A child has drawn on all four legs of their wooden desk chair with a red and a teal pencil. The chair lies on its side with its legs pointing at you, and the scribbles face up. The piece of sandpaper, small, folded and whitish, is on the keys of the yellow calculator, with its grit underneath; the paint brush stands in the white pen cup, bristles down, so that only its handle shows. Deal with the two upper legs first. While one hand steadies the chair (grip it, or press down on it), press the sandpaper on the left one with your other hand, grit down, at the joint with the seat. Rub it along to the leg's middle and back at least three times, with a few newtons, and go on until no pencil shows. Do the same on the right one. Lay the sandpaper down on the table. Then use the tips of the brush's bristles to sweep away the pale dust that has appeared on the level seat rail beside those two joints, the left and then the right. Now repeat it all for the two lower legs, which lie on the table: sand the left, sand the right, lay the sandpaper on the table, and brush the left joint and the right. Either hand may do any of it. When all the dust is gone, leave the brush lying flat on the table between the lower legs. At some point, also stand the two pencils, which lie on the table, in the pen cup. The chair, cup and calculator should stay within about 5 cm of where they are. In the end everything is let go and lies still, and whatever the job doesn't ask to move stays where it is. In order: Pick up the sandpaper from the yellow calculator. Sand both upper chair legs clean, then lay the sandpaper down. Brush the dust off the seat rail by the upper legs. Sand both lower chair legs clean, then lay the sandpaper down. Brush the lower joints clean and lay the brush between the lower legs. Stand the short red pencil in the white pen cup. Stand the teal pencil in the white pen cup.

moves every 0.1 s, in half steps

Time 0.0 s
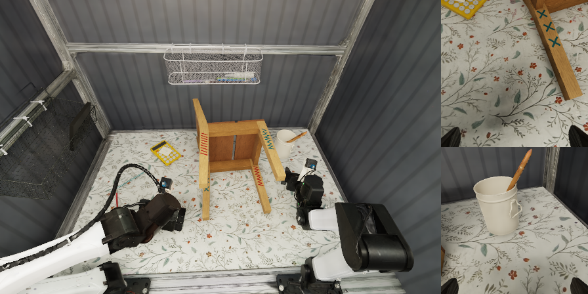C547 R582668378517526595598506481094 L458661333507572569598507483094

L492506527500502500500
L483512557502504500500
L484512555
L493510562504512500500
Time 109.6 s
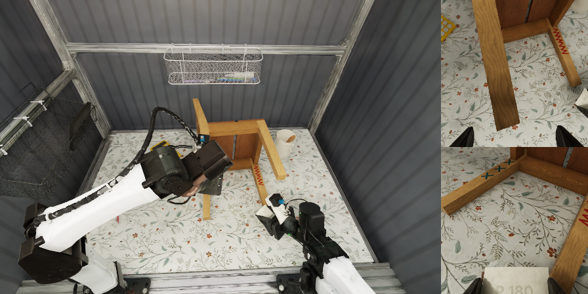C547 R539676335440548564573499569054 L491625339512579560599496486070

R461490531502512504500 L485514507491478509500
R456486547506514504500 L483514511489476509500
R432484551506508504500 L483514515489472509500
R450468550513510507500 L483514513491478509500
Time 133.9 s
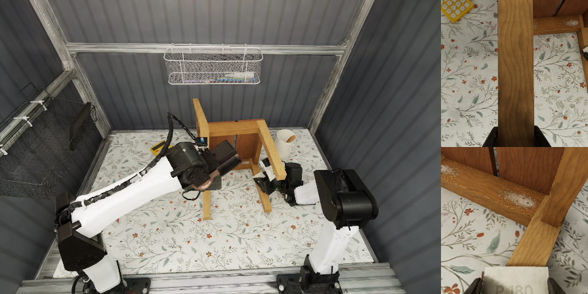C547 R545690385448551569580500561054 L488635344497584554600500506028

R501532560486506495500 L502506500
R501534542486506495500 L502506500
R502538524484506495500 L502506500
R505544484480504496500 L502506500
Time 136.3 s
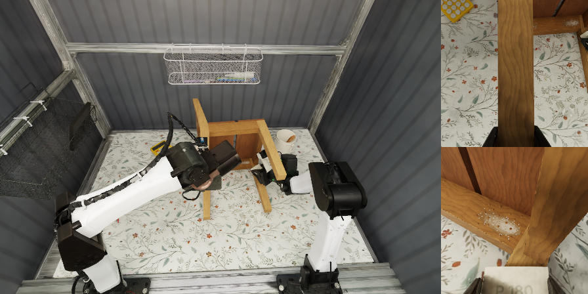C547 R544690396448551569580499561054 L488635344497584554600500506028

R508548454478502496500 L502506500
R513546419478504496500 L502506500
R517546391478504496500 L502506500
R519542383478504496500 L502506500
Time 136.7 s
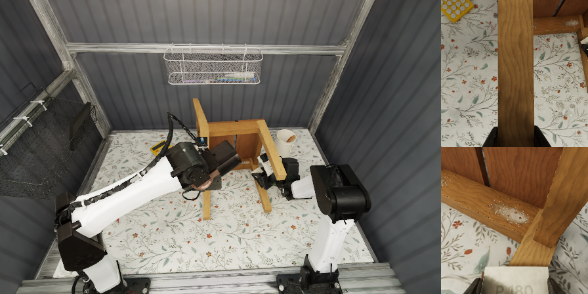C547 R544690389448551569579499561054 L488635344497584554600500506028

R519542383478504496500 L502506500
R521544383478504496500 L502506500
R521542387478502496500 L502506500
R522540401480504496500 L502506500
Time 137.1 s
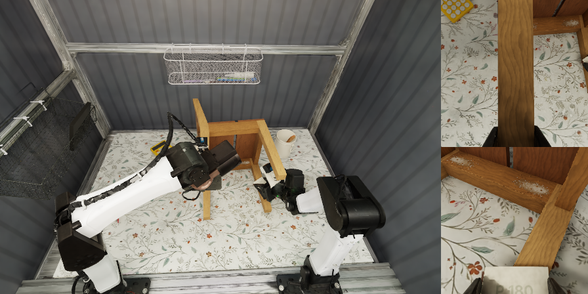C547 R545690377448551568579499561054 L488635344497584554600500506028

R521536415482504497500 L502506500
R517532459486504495500 L502506500
R514526497488506495500 L502506500
R509526537488506495500 L502506500
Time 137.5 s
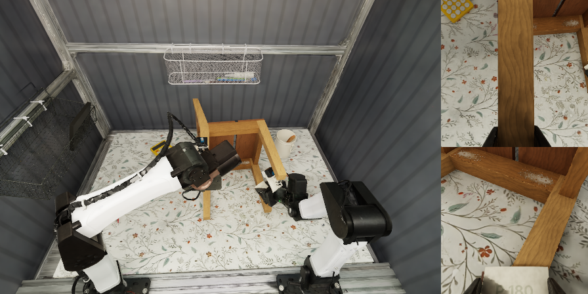C547 R546690373448551568580500561054 L488635344497584554600500506028

R505526563488506495500 L502506500
R505528565488506495500 L502506500
R505528563486506495500 L502506500
R503530562486506495500 L502506500
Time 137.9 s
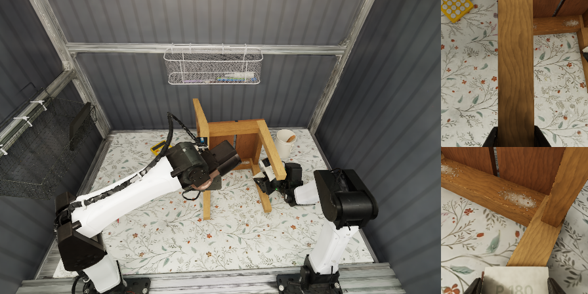C547 R545690385448551569580499560054 L488635344497584554600500506028

R501530560486506495500 L502506500
R503534542484506495500 L502506500
R504538524484506495500 L502506500
R505544486480504496500 L502506500
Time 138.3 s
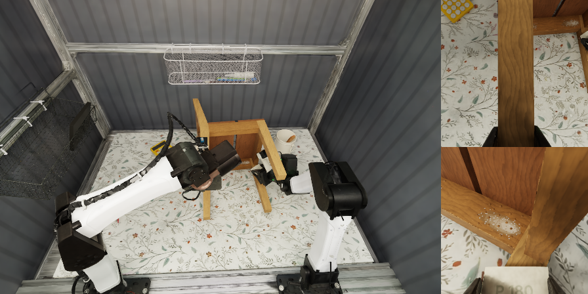C547 R544690395448551568579499561054 L488635344497584554600500506028

R508548454478504496500 L502506500
R512546421478504496500 L502506500
R517546391478504496500 L502506500
R517544383478504496500 L502506500
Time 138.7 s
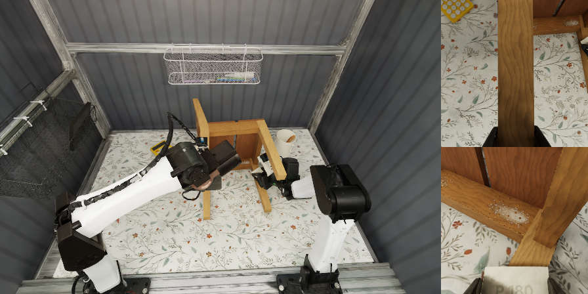C547 R544690391448550569579499561054 L488635344497584554600500506028

R519542383478504496500 L502506500
R521542383478504496500 L502506500
R523542387478504496500 L502506500
R522540401480504496500 L502506500
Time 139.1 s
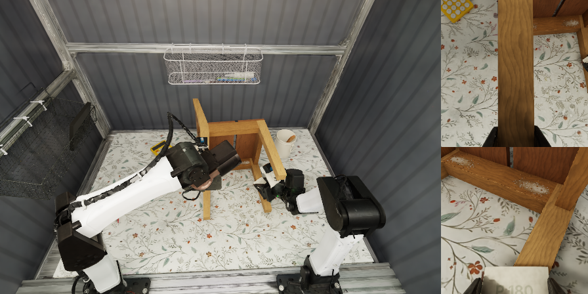C547 R545690376448551568579500561054 L488635344497584554600500506028

R521536415482504497500 L502506500
R514518453490502497500 L502506500
R507498485498500498500 L502506500
R506482494 L502506500
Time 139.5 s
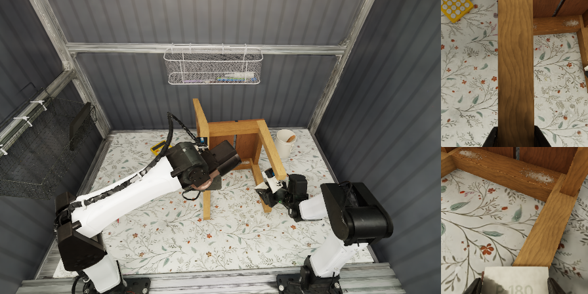C547 R546690371448552568580500561054 L488635344497584554600500506028

R506464494 L502506500
R506466494 L502506500
R506474498 L502506500
R506492498 L502506500
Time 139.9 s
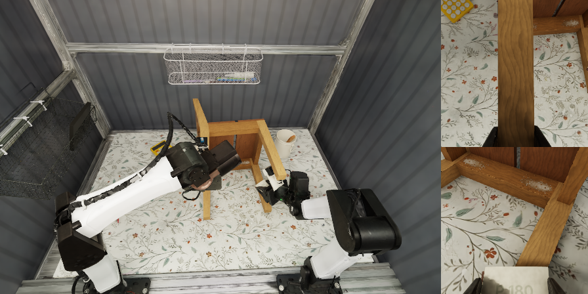C547 R546686371448552568579501561054 L488635344497584554600500506028

R508498497 L502506500
R508494499 L502506500
R508492501 L502506500
R506490502 L502506500
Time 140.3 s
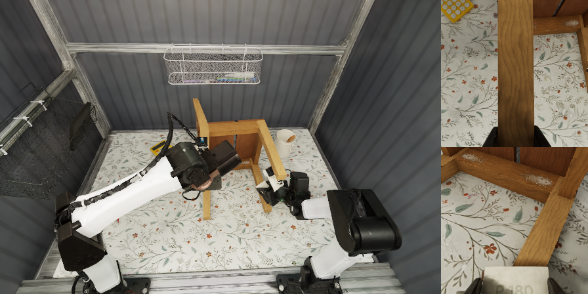C547 R546687370448553567580501560054 L488635344497584554600500506028

R504490502 L502506500
R502492502 L502506500
R500496502 L502506500
R500498500 L502506500
